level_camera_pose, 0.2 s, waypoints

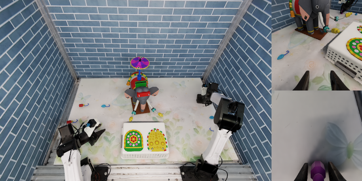R 524 862 624, 8 86 50, 99 -1 -15, 35. L -189 734 327, 66 37 66, 69 6 -72, 38. Camera 882, 1 77 64, 100 -1 0
R631716406508586550599499485035 L453684332566537566569506428038

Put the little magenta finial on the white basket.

R631716406508586550599499485033
